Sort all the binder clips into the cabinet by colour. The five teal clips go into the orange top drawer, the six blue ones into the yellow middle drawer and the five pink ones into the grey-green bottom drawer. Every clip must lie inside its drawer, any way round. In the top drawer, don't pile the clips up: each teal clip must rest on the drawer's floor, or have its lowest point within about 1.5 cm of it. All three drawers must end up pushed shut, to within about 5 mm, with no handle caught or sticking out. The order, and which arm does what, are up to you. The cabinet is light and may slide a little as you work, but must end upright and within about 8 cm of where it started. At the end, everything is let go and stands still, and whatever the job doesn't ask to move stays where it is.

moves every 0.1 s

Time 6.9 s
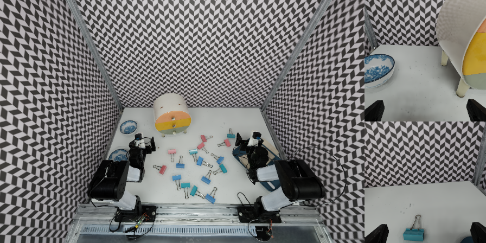C551 R594682374503506600600504497094 L443691375499518598600496502093

R485498500498499500495 L499498495496500500500
R470496500497498499495 L498496489491500500500
R459492500496498499500 L497492485488500500500
R473490502 L498495489490500500500
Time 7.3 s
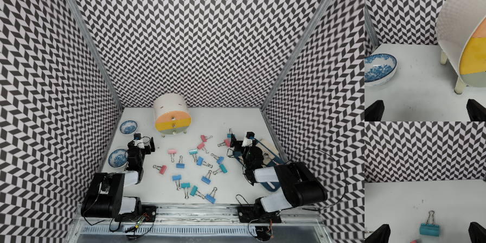C551 R583682374496509600600503504090 L443687371498522598600496502093

R478491504497504499494 L496504489485500500500
R476494504495504499494 L495508489482499500500
R466492503495503499500 L495500486482499500500
R475490503497503500500 L497495491488500500500
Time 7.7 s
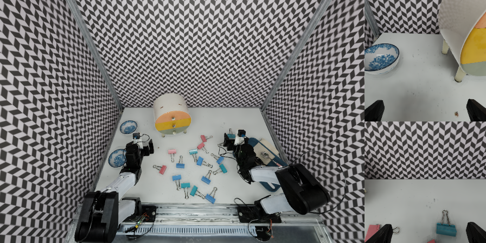C551 R574681374495513599600501505084 L442688368498534594600497504093

R478491503497504500494 L496499489486500500500
R476493503496504500494 L495503486484500499500
R466489503495503500500 L496497484483500499500
R474490502497502501500 L497492489489501499500
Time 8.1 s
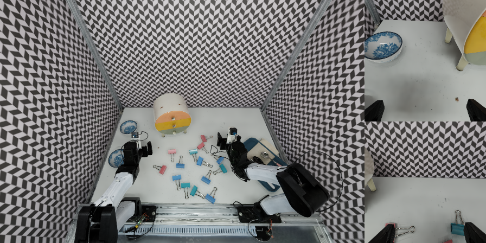C551 R563679374493517598600500507079 L441688364496546589600498505093

R476493502496503500494 L498492488488501499500
R474496502495503500494 L497496485486501500500
R464493503495503500500 L497492483485501500500
R472494503496502500500 L498489488490501500500
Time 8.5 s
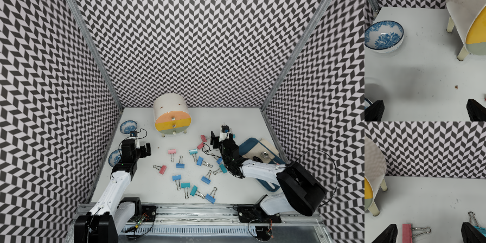C551 R550676374490520597600500510073 L439686360496558582600498506093

R475498502495503499495 L498490486489501500500
R473500502494503499495 L498492484487501500500
R463496503494502499500 L497489482486501500500
R471497502496501500500 L497488487491501499500
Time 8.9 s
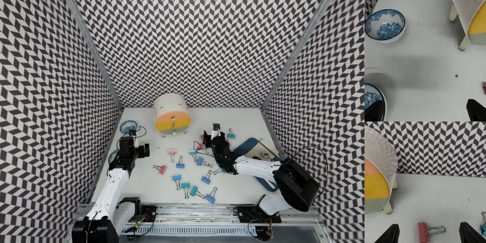C551 R539674374489525596599500512069 L439685356496567574600499506093

R473497502496502499494 L499493491494501499500
R472499502495502499494 L500496494497501499500
R461496502495501499500 L501493498
R470496501496501499500 L501490501
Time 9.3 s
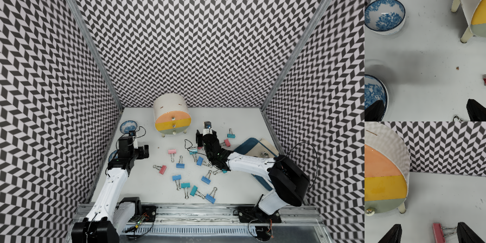C551 R528673375486529595599499514064 L438686353496571570600499507093

R473497501496502499494 L501489502
R471498501495502498494 L501488503
R461496502495501499500 L501488503
R470498500496501499500 L500488503
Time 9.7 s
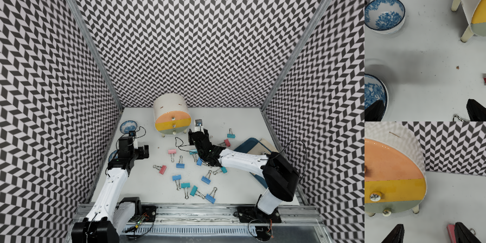C551 R516671375484532593599499517058 L438687353496572570600499507093

R473500500496501499494 L500488503
R472500501495501498494 L501488503
R461496502495500498500 L500488503
R470497500496501499500 L500488503
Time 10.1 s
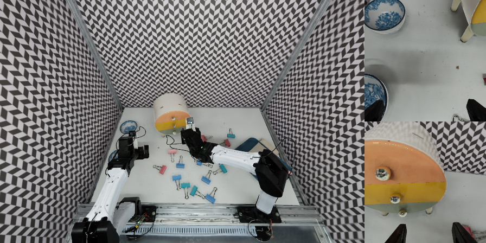C551 R505669375482536591598500519053 L438687353496572570600499507093

R471500499496501498495 L500488503
R473502501496501498495 L500488503
R469500503496501498500 L500488503
R471501501496500498500 L500488503
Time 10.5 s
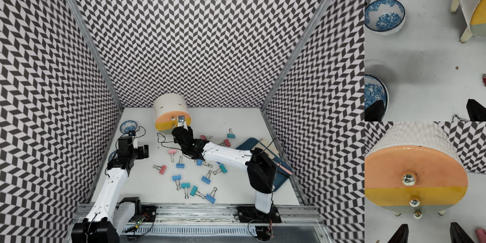C551 R495668376480539590598500521048 L438685353496571570600499506093

R483503499497501498500 L501491503
R491505505498502498500 L501496501
R495506510498502498500
R494505514
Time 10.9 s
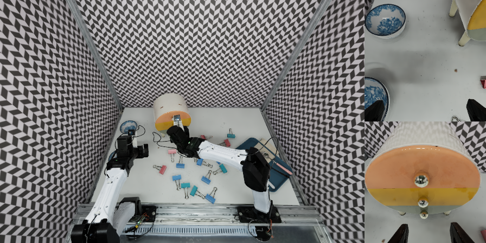C551 R491668376480542589597499522048 L438684354497570571600499506093

R494504514
R495504513
R496503513
R496503513
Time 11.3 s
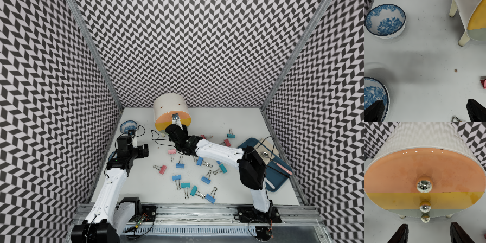C551 R490669379481542589598499522048 L438684354497570571600499506093

R496503513
R496503511
R497503508
R498503506
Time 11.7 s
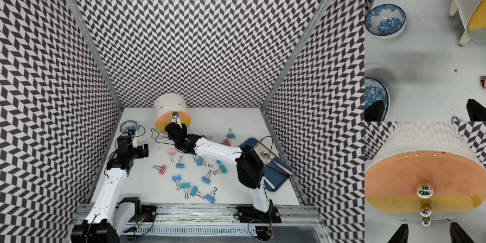C551 R489669381481542589598500521048 L438684354497570571600499506093

R498503505
R498502505
R498502505
R498502505
R498502505
R499502505
R500503504
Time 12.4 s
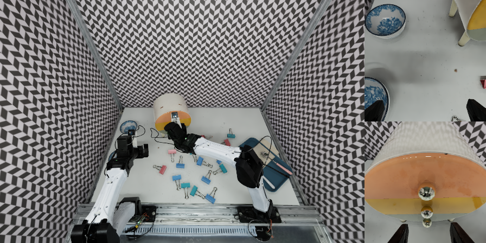C551 R488669382481542589598500521048 L438684354497570571600499506093

R501502502
hold
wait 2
R497495510
R494490519
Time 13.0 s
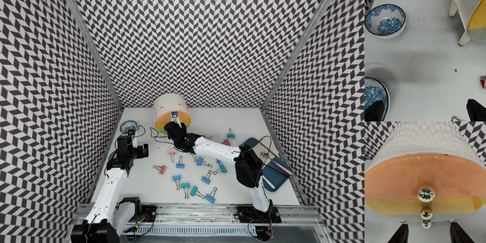C551 R488669383481542589598500521048 L438684354497570571600499506093

R492490526
R495496527
R497503520
R497507514498499497500
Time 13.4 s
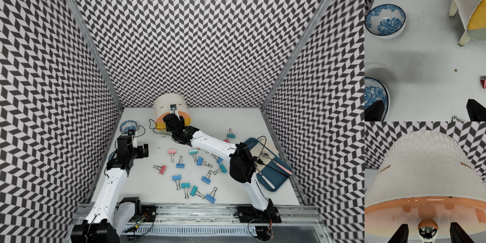C551 R486665392482540590598501520048 L438684354497570571600499506093

R497507506498499497461
R498504502499499498461
R499502499499499499480
R499502499500499499487
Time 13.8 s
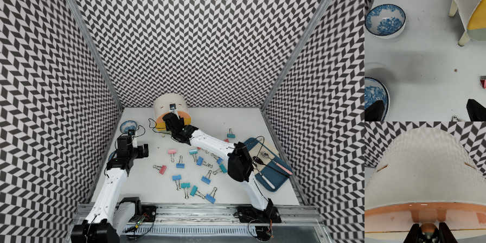C551 R486667393482542589598500520023 L438684354497570571600499506093

R499502499500499499487
R499502499500499499487
R499502499
R499502499
R499502499
R499502499
R502502485
R505502471
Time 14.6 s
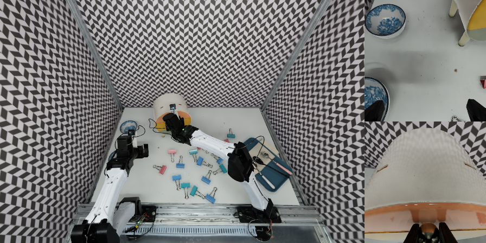C551 R486667393482541589598500520023 L438684354497570571600499506093

R511502459
R512502451
R512502450
R511501450
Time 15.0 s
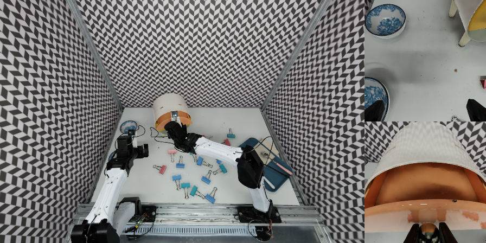C551 R489667380481541589598500521023 L438684354497570571600499506093

R511501449
R511501448
R510500451
R510500454
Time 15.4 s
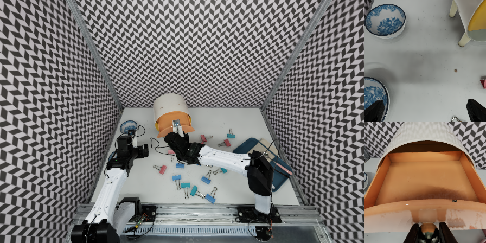C551 R492667366482541590598500520023 L438684354497570571600499506093

R508499465
R506499473
R504499482498500499524
R504499487499499499524
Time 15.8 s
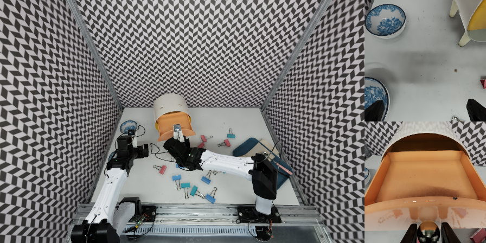C551 R492667361482541590598499520028 L438684354497570571600499506093

R504498489499500499518
R505495493
R505491495
R504490495
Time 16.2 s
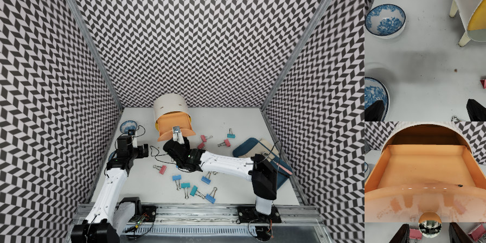C551 R492669359483543589598496521046 L438684354497570571600499506093

R504489496500501503500
R504489496500501503500
R503489496501501503500
R503489496501501503500
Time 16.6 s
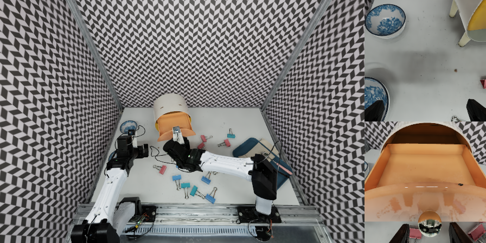C551 R493669359483543589598496521046 L438684354497570571600499506093

R508483483501501504500
R513478470500501503500
R514477469500501503500
R528475478500504504500 L514500496500505500492
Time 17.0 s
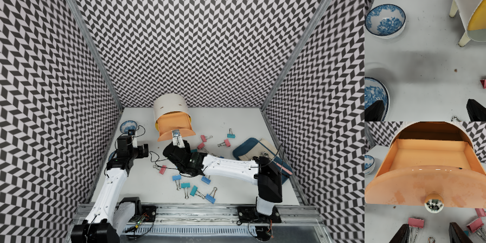C551 R493667352479544587597496525046 L438684354497570571600499506092

R544480491499506504500 L528501491500509501492
R556486497497507502500 L539502486501513501500
R558486501496507503500 L540506483500512501493
R555486502496506504500 L536513482498510502493
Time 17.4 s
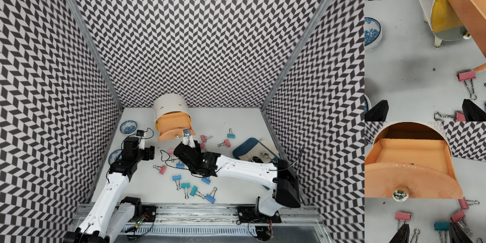C551 R507664351483547587598496522046 L453680351510566574599498488082

R553489500495504504500 L535519482495509503500
R537493497496503503500 L520520486495504503500
R537494497495502502500 L519519487496503503493
R539495497495502501500 L522520487496504504493
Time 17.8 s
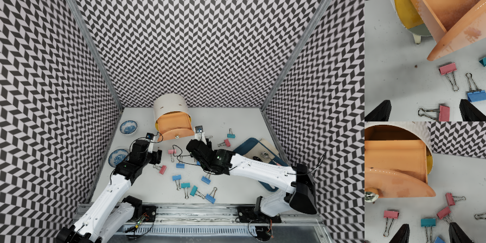C551 R519662351484550585598498519046 L464681347519567572597499476076

R548497497494502501500 L531519485496508505500
R539494498496502501500 L520518490496504504500
R537493497496502501500 L518519492496503505494
R538496496495501500500 L522518493497504505494
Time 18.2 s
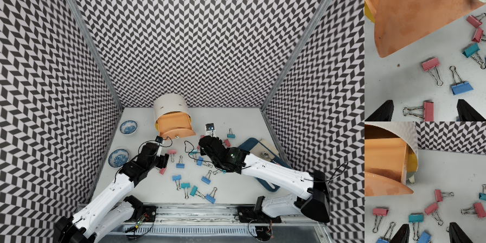C551 R530661352486554583599500517046 L475684343525569568594500465070

R547500496494501499500 L532517491497508505500
R538498496496501500500 L522512495499505503500
R536496495496501500500 L522509498500504503494
R537498495495500500500 L528506499501506502494
